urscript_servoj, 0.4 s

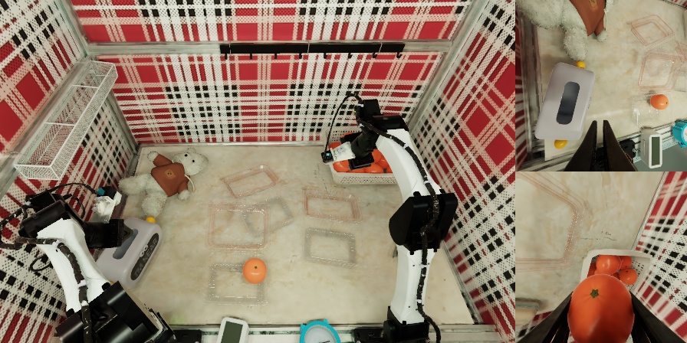R joints 6 124 128 -70 -1 -98, 502 -249 201, 39 6 -92, 89 23 40, 65. L joints 43 74 71 -77 31 41, 229 402 210, 45 -28 -85, -7 -96 27, 10. Camera -120 55 890, 64 0 -77, -1 -100 0
servoj([0.0997, 2.1621, 2.2307, -1.2265, -0.0130, -1.7097]) # right
rq_move(80) # right
servoj([0.7581, 1.2922, 1.2333, -1.3392, 0.5378, 0.7092]) # left
rq_move(227) # left

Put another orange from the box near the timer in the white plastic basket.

servoj([0.0143, 2.2289, 2.2768, -1.0983, -0.0057, -1.6730]) # right
rq_move(144) # right
rq_move(228) # left
